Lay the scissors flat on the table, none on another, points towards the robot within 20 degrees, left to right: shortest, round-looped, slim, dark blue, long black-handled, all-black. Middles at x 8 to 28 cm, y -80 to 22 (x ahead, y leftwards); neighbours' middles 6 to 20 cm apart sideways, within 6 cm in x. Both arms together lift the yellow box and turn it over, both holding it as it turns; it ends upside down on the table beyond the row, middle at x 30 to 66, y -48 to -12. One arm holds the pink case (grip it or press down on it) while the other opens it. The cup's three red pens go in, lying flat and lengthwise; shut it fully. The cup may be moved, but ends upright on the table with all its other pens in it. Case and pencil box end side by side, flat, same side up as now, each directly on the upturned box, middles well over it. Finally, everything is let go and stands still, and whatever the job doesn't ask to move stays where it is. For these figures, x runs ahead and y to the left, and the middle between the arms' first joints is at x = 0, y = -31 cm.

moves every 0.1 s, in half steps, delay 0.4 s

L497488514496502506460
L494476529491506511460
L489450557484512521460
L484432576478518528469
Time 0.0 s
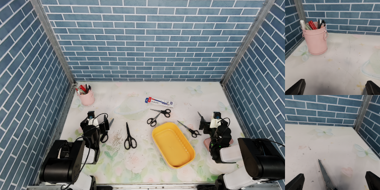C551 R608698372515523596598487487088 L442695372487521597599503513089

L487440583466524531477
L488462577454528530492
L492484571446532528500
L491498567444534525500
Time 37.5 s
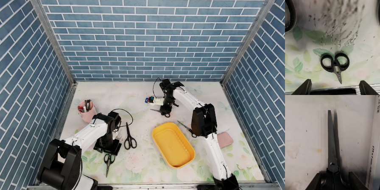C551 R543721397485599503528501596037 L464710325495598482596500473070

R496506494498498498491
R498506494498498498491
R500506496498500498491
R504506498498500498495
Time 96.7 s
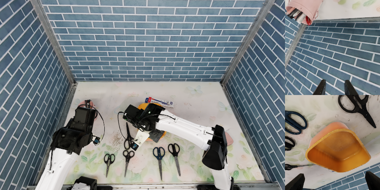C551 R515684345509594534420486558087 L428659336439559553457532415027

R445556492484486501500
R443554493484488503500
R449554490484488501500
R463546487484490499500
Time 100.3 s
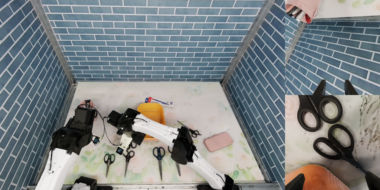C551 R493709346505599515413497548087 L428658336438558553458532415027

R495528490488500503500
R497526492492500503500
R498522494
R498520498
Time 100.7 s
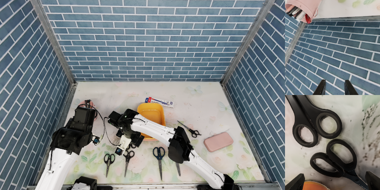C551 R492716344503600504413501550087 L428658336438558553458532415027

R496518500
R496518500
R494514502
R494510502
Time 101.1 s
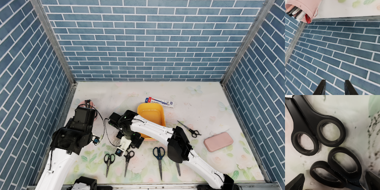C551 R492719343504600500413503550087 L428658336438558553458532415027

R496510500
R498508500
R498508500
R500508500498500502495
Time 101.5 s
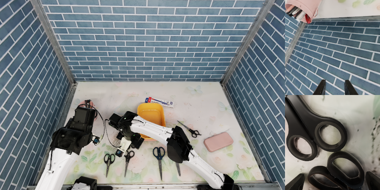C551 R492721343503600500413503550087 L428658336438558553458532415027

R500508500498500502495
R500508500498500502491
R504506498498500500491
R506506496498500498491
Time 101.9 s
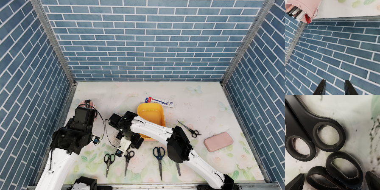C551 R491721343503600501413502550087 L428658336438558553458532415027

R506506496498500496491
R506506496498498496495
R506506496498500496495
R506506498498500496495
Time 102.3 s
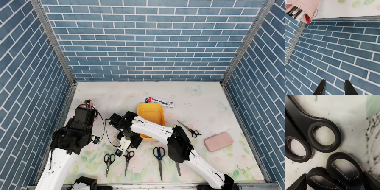C551 R491721343500600501413500550076 L428658336438558553458532415027

R506506498498500496506
R506506498
R504504498
R504504498
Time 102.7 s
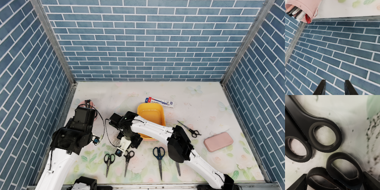C551 R491721343500600501413500550075 L428658336438558553458532415027

R504504498
R504506498
R504506498
R504504498
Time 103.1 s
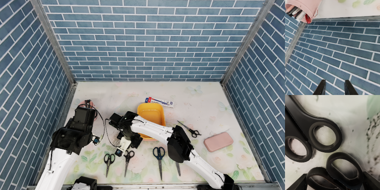C551 R491721343501600500413500550076 L428658336438558553458532415026

R504504498
R504504498
R504504498
R504504498
R504504498
R504504498
R504460498502500504500
R504416498505500510500
R510398497507508511500
R512380499507516515500
R510346505512530525500
R497356512516528527500
R503342514517536531500
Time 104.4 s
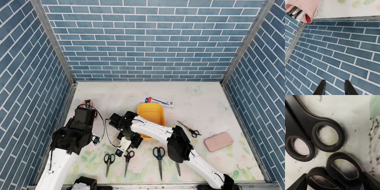C551 R492721343503600499413503550076 L428658336438558553458532415026

R517340511516542529500
R533332507514550529500
R523356508514540527500
R539364505514542527500
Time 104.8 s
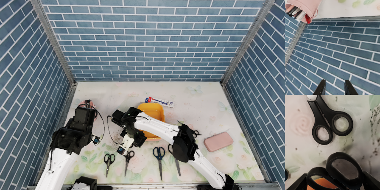C551 R497710341503600499419503558076 L428658336438558553458532415026

R556374502512546525500
R572392498512548523500
R573396504516548527500
R563410507516544527500
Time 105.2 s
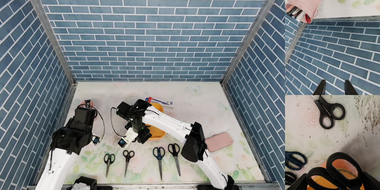C551 R503695341499600501431499572076 L428658336438558553458532415026

R553426510518542529500
R551440512518542529500
R553448512518540527500
R549446514520538526500
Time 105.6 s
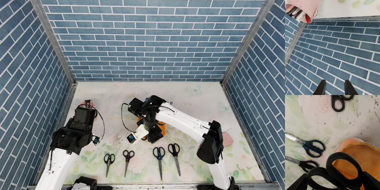C551 R518687338501600499448501585076 L428658336438558553458532415026

R543446515522536528500
R519448517520572528500
R495450518516612529500
R478454524515642531500
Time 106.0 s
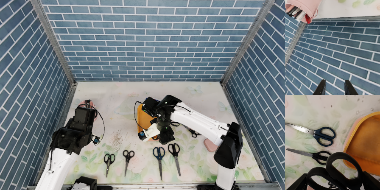C551 R532685337502600499465502594076 L428658336438558553458532415026

R476458522510660529500
R476458522510668529500
R478458522508674529500
R478458522508676529500
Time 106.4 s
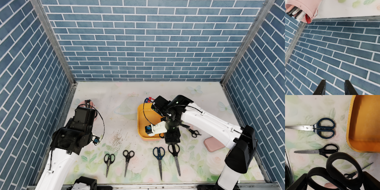C551 R539683336500600500500500600076 L428658336438558553458532415026

R478458522508678529500
R499458518512638527500
R522458518516598525500
R549458514520570522500
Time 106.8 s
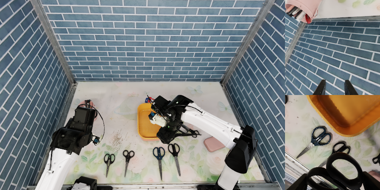C551 R539683336500600500570500571076 L428658336438558553458532415026

R564454517524556522500
R564456517526548520500
R562468517526542518500
R560482519523540516500
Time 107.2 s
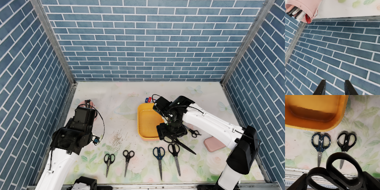C551 R543684335500600497599500516076 L428658336438558553458532415026

R558490519523538514500
R552504522525538514500
R546516524527538512500
R538522527527536512500
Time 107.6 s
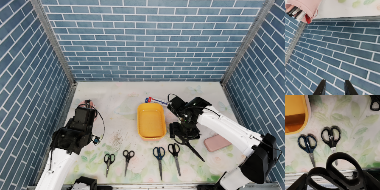C551 R557684333499600497600500492076 L428658336438558553458532415026

R531530534527536512500
R525538538527536510500
R519540541527536510500
R513544543527536508500
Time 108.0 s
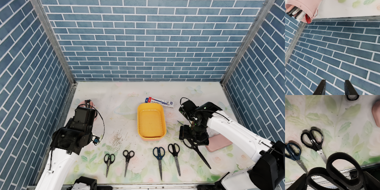C551 R569690330501600494596497473076 L428658336438558553458532415026

R510548547527538508500
R508548548527536506500
R504546548524534504500
R500538550524528504500
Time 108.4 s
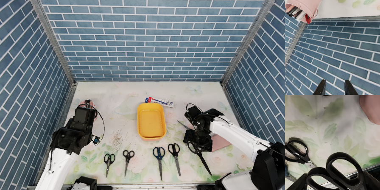C551 R576700328503600490590494457076 L428658336438558553458532415026

R498528550526524504500
R496514550529518506500
R492508549529512506500
R490506549529508506500
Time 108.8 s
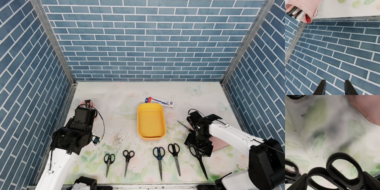C551 R580711327503599488582490444076 L428658336438558553458532415026

R490508547526506504500
R490506545524506504500
R490502545526504504500
R489502543527504506500
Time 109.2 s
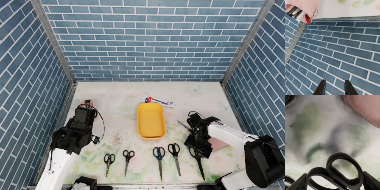C551 R581716328503599488578490438076 L428658336438558553458532415026

R491504543527504506500
R491500543524504504500
R490494545524504504500
R490492545524504504500
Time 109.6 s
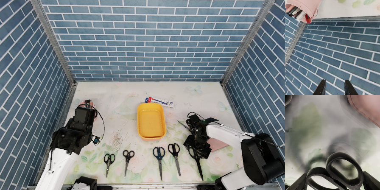C551 R581719328503599488577490437076 L428658336438558553458532415026

R490492545524504504514
R492492545524504504513
R490492545526504504509
R490494547526502504500
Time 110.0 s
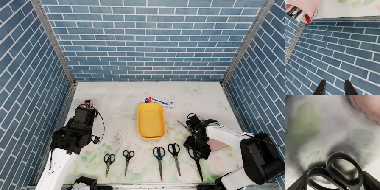C551 R581720328503599488577490437076 L428658336438558553458532415026

R490494545526502504500
R491492543524502504500
R495492535520502502500
R496490526516500503500
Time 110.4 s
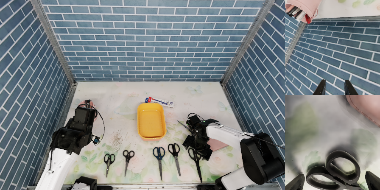C551 R581720328503599488577490436087 L428658336438558553458532415026

R497490518510500501500
R499492508
hold
hold
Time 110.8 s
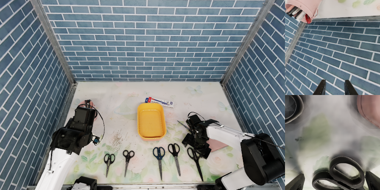C551 R580720331501600495576496435087 L428658336438558553458532415026

hold
R500460498
R500422498
R500426500500452500495
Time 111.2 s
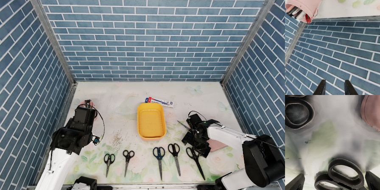C551 R580720333501600499576499435087 L428658336438558553458532415026

R502454494498404498495
R507490481492364495491
R506504479489342493491
R506502500494372494491
R505500518494406496491
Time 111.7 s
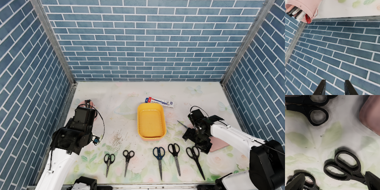C551 R579709336499600504584503446083 L428658336438558553458532415026

R509498541496430498491
R511496559496438500491
R511496565496440500491
R509496567496440500491
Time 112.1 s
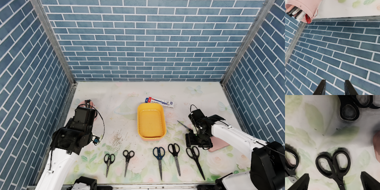C551 R580709334500600501600500500072 L428658336438558553458532415026

R509496563494440500491
R511498559494442500491
R509502539494456500491
R506504530492460501491
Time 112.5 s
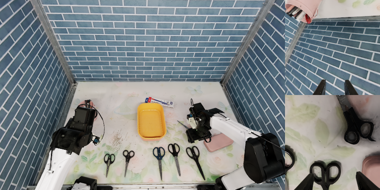C551 R581708346501600502595499532056 L428658336438558553458532415026

R504504524492464501491
R504504528492468501492
R504504526492472501500
R503506514492478501500
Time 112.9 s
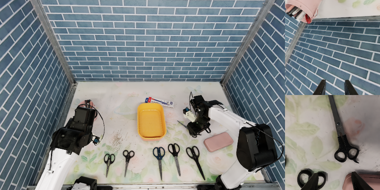C551 R583707354501600502587498550044 L428658336438558553458532415026

R503506510492482501500
R503508508492482503500
R503508514492484503500
R501508516492484503500
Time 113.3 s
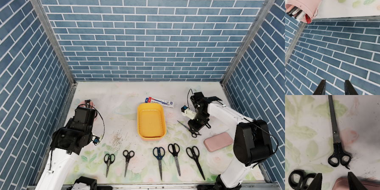C551 R583706360501600502578498562035 L428658336438558553458532415026

R501508512492484503500
R498508506492488503500
R500510498492492503500
R500510496492496503500
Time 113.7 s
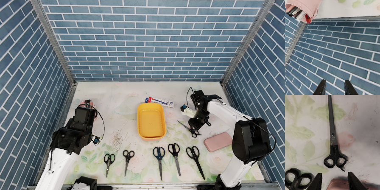C551 R584706362501600502574498567035 L428658336438558553458532415026

R498510496492496503500
R498510496492496503500
R498510498494498502500
R498506498
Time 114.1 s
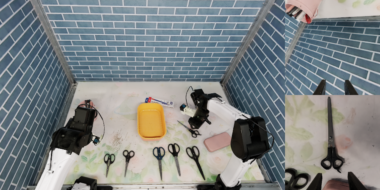C551 R584706363501600502572498570035 L428658336438558553458532415026

hold
hold
hold
hold
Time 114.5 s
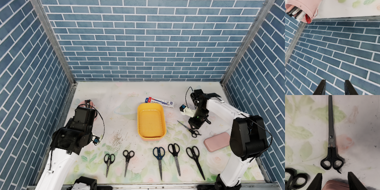C551 R585707363502600499571499571035 L428658336438558553458532415026

hold
hold
hold
R496516504
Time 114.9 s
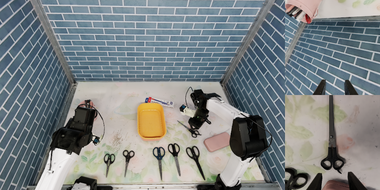C551 R584707363501600499571500571035 L428658336438558553458532415026

R493532507500502500500
R491546509
R489552509500504500500
R490546505
R492540503
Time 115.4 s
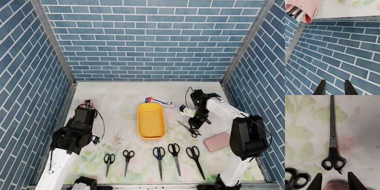C551 R584708363501600499571500571035 L428658336438558553458532415026

R494534498
R494532496
R494526496
R494526496
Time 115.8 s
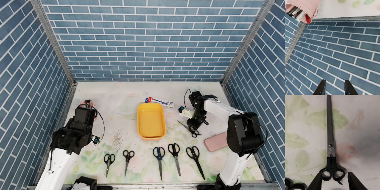C551 R584714364501600498571501570035 L428658336438558553458532415026

R494528494
R495530492
R495530492
R496524494
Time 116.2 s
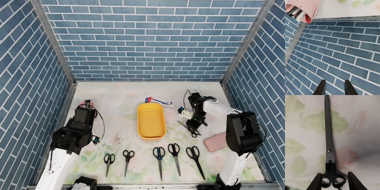C551 R584717365501600499572500570035 L428658336438558553458532415026

R496518494
R495514492
R495514490
R495514490498502500495
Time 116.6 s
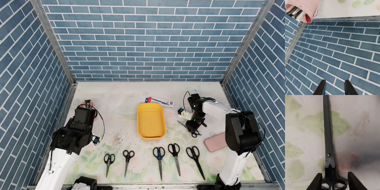C551 R584719365501600499572500570035 L428658336438558553458532415026

R495514490498502500495
R495510492500502500491
R498506496500500500491
R498502500500500500491
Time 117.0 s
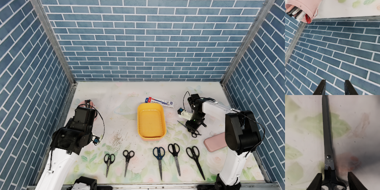C551 R584719365500600499572500570034 L428658336438558553458532415026

R500500502502500500491
R500498502500500500491
R500500502500500500491
R500498502500500500495
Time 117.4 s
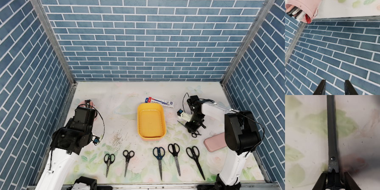C551 R583721364500600498572501569022 L428658336438558553458532415026

R500500502500500500495
R500500502500500500495
R500498502500500500506
hold
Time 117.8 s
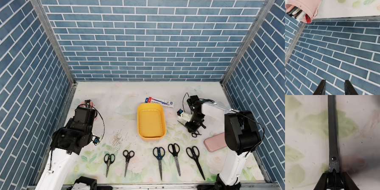C551 R583721364500600498572501569020 L428658336438558553458532415026

hold
R500456502
R500410502
R500416500502452500500
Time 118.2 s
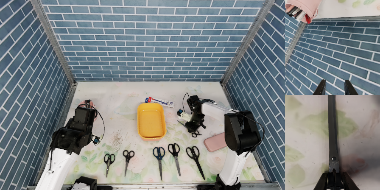C551 R583721364500600498572501569021 L428658336438558553458532415026

R502436494502404500500
R505464482500364498500
R505476484498342498500
R498464474502370500500
R491448463502404500500
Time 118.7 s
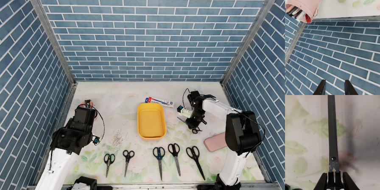C551 R582714366500600499566500575021 L428658336438558553458532415026

R481428433504426500500
R473418408502434500500
R469428394498440498500
R470440398496446496500
